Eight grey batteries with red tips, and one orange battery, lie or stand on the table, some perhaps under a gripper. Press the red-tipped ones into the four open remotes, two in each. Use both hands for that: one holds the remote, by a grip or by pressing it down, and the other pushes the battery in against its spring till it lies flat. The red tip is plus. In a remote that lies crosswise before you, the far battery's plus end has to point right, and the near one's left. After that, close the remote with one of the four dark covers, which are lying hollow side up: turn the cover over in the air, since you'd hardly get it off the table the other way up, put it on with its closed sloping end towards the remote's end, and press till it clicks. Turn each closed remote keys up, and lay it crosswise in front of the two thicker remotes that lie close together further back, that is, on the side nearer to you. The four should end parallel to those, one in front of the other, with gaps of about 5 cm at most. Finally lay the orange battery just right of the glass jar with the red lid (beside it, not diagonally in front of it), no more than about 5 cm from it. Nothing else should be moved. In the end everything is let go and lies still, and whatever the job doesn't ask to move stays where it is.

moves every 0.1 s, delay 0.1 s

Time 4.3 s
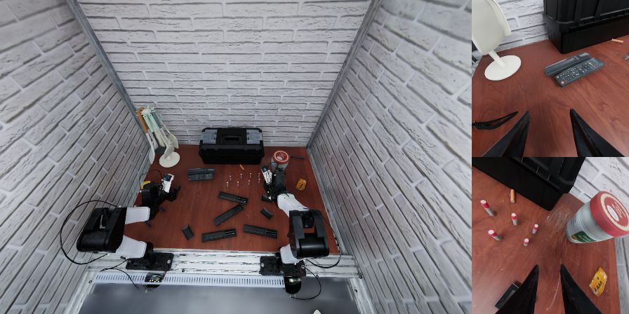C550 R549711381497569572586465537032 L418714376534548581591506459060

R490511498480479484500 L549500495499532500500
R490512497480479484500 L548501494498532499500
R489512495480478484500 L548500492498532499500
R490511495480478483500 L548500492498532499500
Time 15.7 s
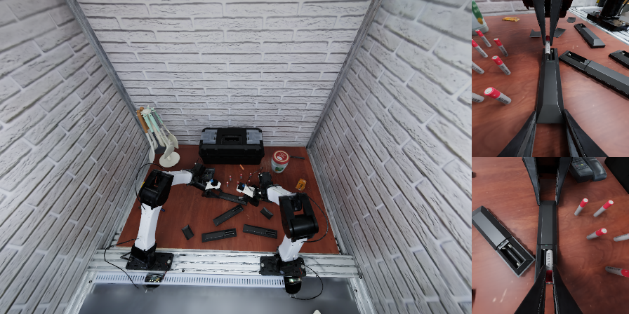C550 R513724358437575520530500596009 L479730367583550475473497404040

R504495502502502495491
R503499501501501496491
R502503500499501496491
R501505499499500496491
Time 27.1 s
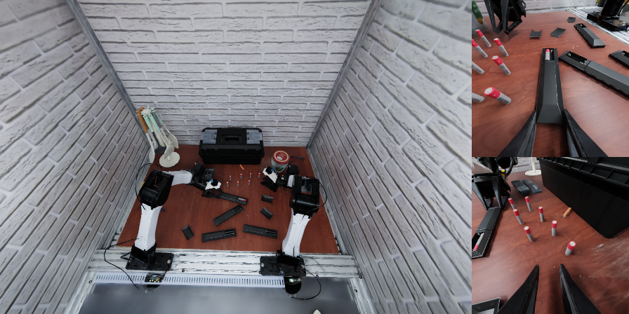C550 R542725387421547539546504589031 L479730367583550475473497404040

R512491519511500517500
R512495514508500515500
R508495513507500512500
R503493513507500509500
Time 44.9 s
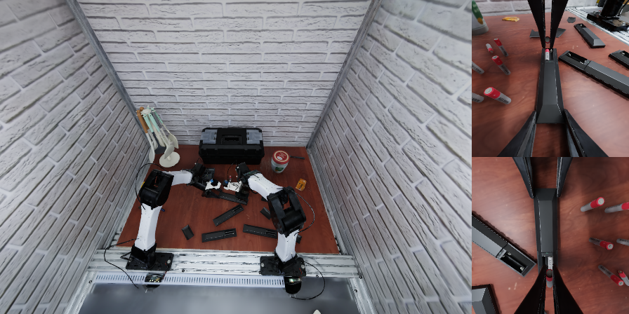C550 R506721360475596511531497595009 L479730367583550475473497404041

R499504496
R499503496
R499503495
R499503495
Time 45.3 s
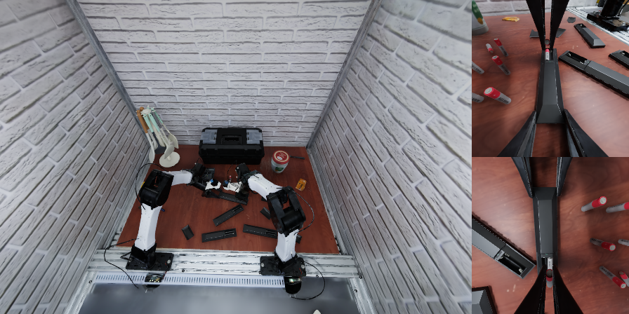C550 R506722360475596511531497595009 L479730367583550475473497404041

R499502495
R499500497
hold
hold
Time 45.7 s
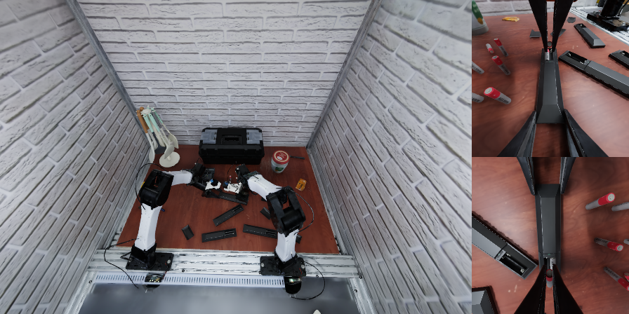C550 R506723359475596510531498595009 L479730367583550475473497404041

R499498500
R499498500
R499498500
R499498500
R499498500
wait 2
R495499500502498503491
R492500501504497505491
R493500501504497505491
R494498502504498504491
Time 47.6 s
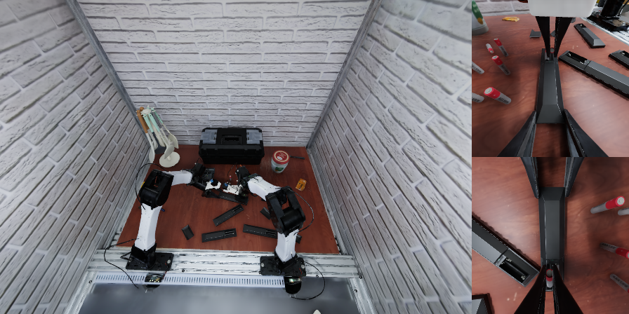C550 R504725358471595510530499595009 L479730367583550475473497404041

R501506499499499499514
R501506499499499499511
R501506499499499499509
R501506499
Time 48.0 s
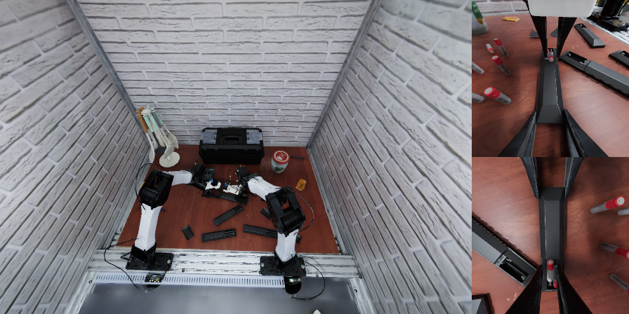C550 R504725358471595510530499595020 L479730367583550475473497404041

R501506499
R501506499
R495503501499499502500
R490499503501499504500
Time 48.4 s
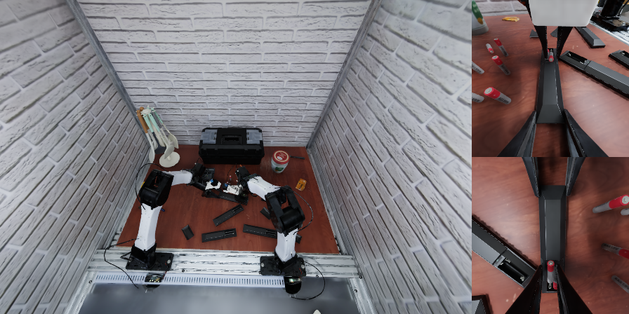C550 R504726358471595510529499596020 L479730367583550475473497404041

R487496505501500506500
R486493506502500507500
R487493506502500507500
R487493506502501506500
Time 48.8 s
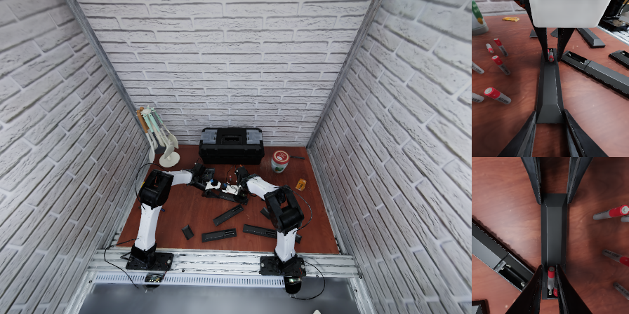C550 R502726358467594510528500596020 L479730367583550475473497404041

R487493506502501506500
R489494505501501505500
R493496504501502504500
R495499504500502503500
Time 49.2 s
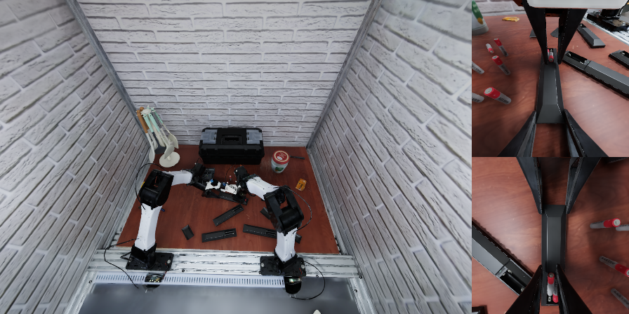C550 R499726359463592511527499596020 L479730367583550475473497404041

R496499503
R497500502
R498499502
R498499502
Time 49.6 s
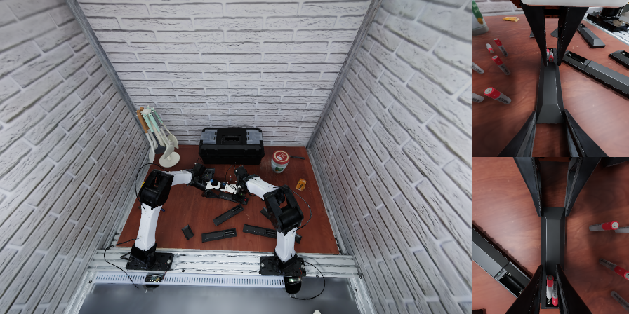C550 R498726360462592511527499596020 L479730367583550475473497404041

R498498502
R498498502
R499498502
R499498502
R499498502
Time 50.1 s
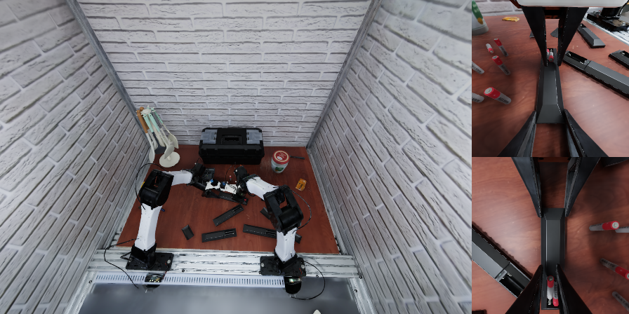C550 R498726359462592511528500596020 L479730367583550475473497404041

R499498502
R499499502
R500498502
R499498502
R500499502501500500486
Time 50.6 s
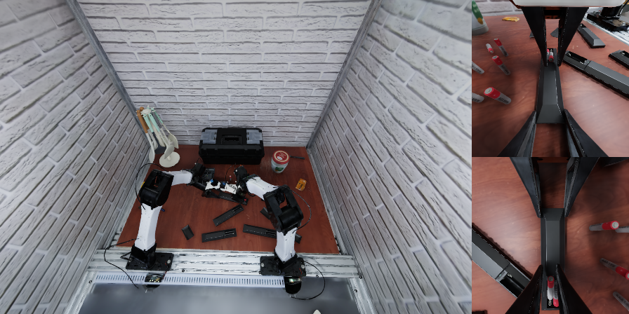C550 R498726360461592511529501596020 L479730367583550475473497404041

R500500501501500500486
R502502500501500500494
R503504499
R509504497
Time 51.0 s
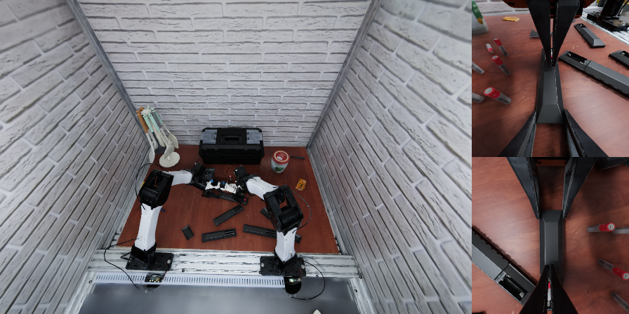C550 R497725361461591512529499596003 L479730367583550475473497404041

R514505494
R518506491
R520503492
R520500494
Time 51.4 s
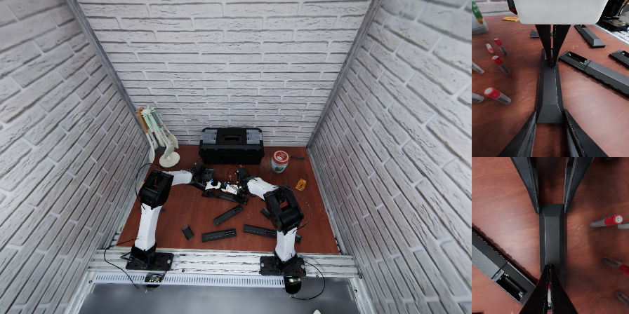C550 R499727359461591511530501596003 L479730367583550475473497404041

R523501493
R523506488498500495500
R522510484496500492500
R522515481494500490500
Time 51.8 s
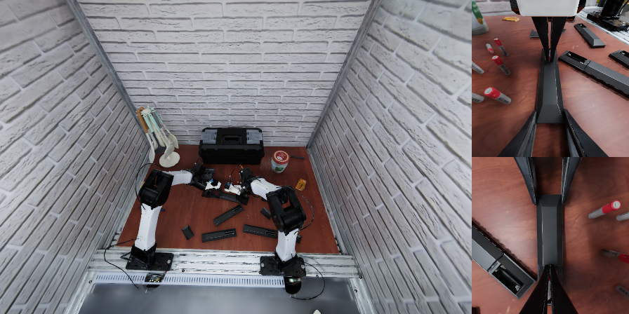C550 R503728359459591512530501595003 L479730367583550475473497404041

R526521476492501488500
R508508487496500493500
R491495498501499499500
R493490498
R497485499
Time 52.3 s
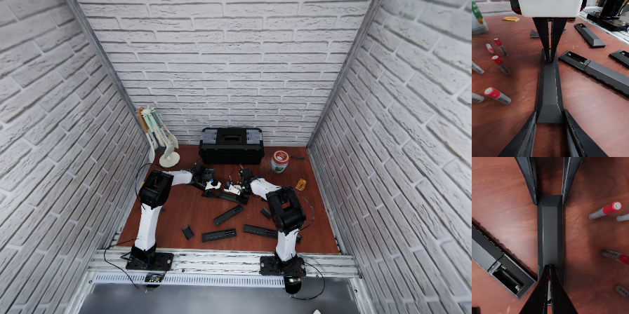C550 R502727359460591511529501596003 L479730367583550475473497404041

R509487499
R519489498
R517495497
R514499498
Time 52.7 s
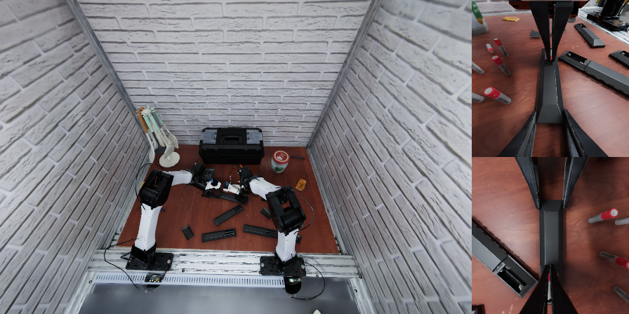C550 R502726359460591511529501596003 L479730367583550475473497404041

R508504496
R506508495
R509513491499499497500
R513517488497499494500
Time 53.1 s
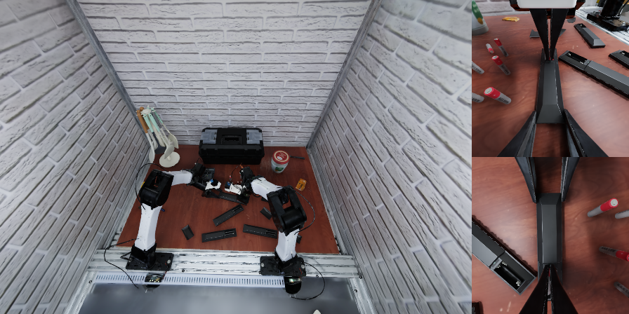C550 R504727359460591511530501595003 L479730367583550475473497404041

R521524479492500490500
R528532471488500486500
R534538464485501483500
R525524474490500488500
R517510484496500493500
R509496494501499497500
R501484503506499501500
R512476499504499500523
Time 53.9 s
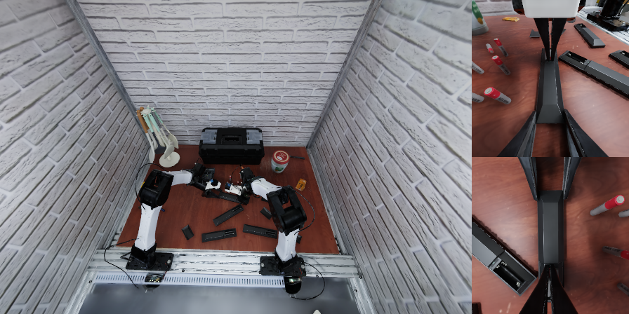C550 R504728359460591511529501596003 L479730367583550475473497404041

R522469495501499499523
R522473494500499499512
R515481494
R507490492
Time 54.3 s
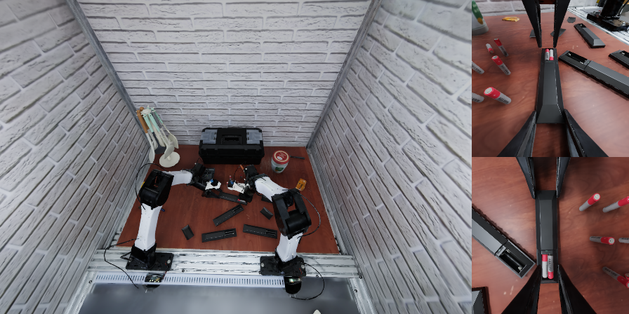C550 R508722359461591513531500595025 L479730367583550475473497404041

R504493492
R503493494
R502492496
R502493497
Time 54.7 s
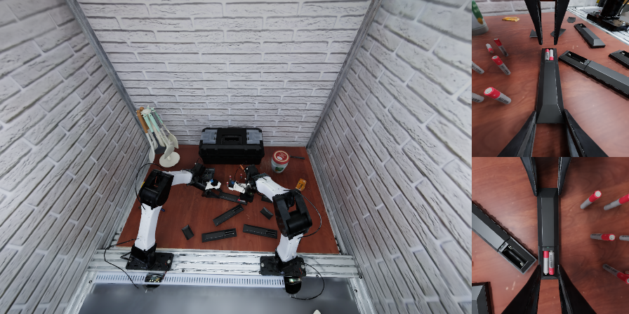C550 R509721358461591511530501596025 L479730367583550475473497404041

R501495498
R501498498
hold
R501502499
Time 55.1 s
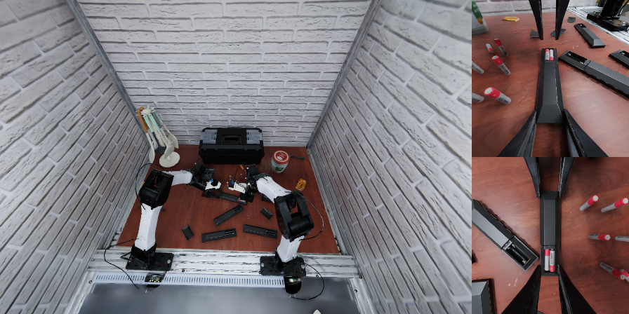C550 R509719358460591512528500596025 L479730367583550475473497404041

R501502500
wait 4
R501502499
R501502499
hold
hold
hold
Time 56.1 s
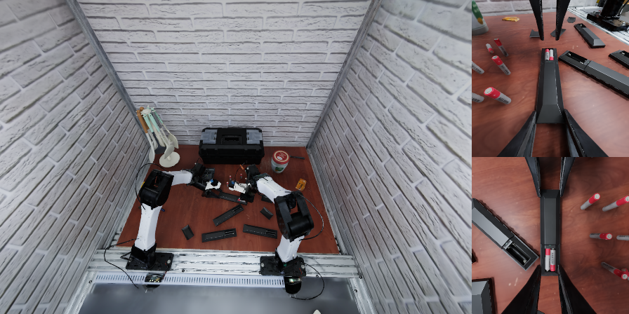C550 R510720357461591511528500596025 L479730367583550475473497404041

L500500500500500500520
L500500500500500500520
L500500500500500500515
hold
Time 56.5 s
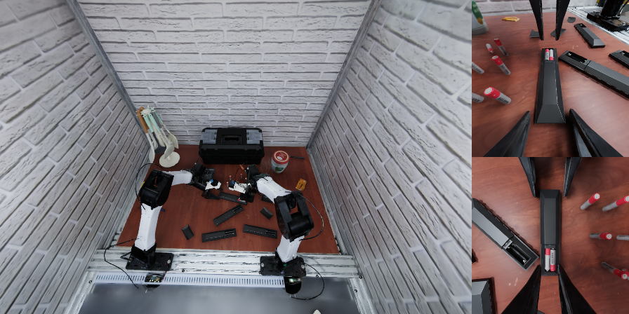C550 R510720357461591511528500596025 L479730367583551475473497404059

hold
hold
R500496500500500500540 L500491500
R500491500500500500540 L500482500
R497482497501499503526 L498466497501501501500
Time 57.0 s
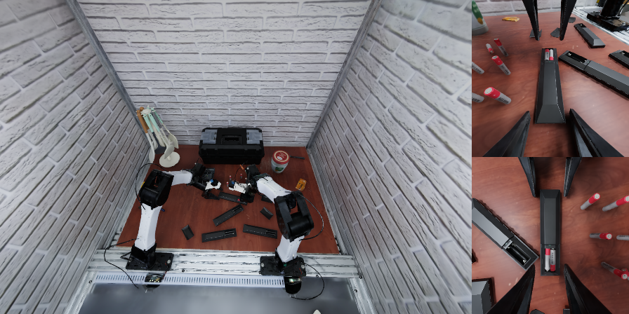C550 R510720357461591511528500596054 L479730367583551475473497404059

R495472495502499507505 L496450493502502503500
R489463492504497515500 L490448481505506506500
R486460487505496520500 L485451473510510507500
R488473488503496516500 L488465476508509504500
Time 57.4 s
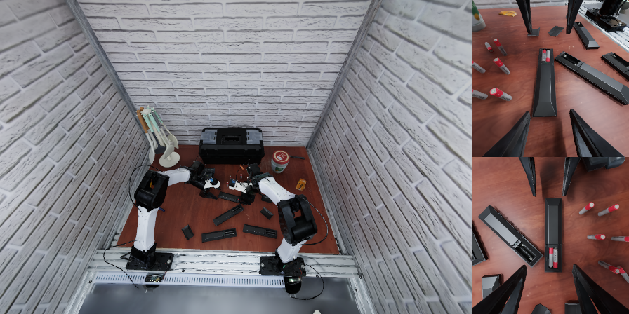C550 R509713355454588512528501596068 L476723365578558476473496404060

R486476486503495517500 L485481466507511507500
R484475487503495519500 L482492460507513509500
R487478489503496517500 L485492464506512507500
R485471490505496519500 L485487465509513507500
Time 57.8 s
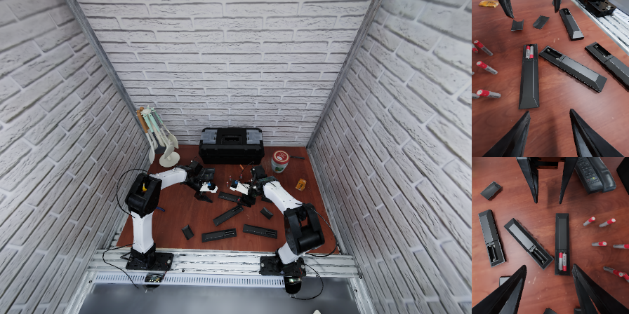C550 R506707350441580511525505597068 L470721357568569474465499406060

R483468490506495521500 L483486465511513508500
R486474491505496518500 L486487468509511506500
R485471490505496520500 L485488467509512507500
R484468489505496522500 L483490466510513509500
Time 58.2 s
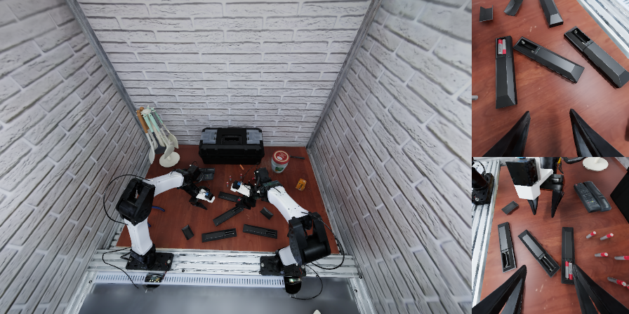C550 R504701346428568511520505598068 L464721347556579474455502411060

R486473491504497518500 L486491469507511507500
R485468491504496520500 L484490467508512508500
R484466490505496521500 L482491466509512509500
R487472491504497518500 L485493469507510507500
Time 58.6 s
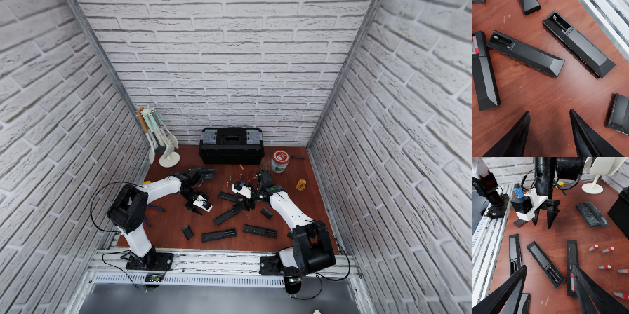C550 R500694341416553510516506599068 L458722338541588477445504416060

R487469489504497520500 L484492467507511508500
R485465489505496522500 L482494467508512509500
R487470491504496518500 L485494470506511508500
R486466491505496520500 L483494467507511509500
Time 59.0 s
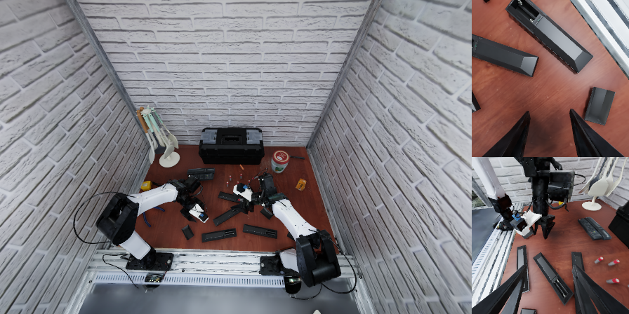C550 R498689337408539510514507599068 L453722329529594480437503422060

R485463490506495521500 L481495467508511510500
R487469489505495518500 L483496469506509508500
R486466490506495518500 L484495471505508508500
R487465493507496517500 L486496475504507507500
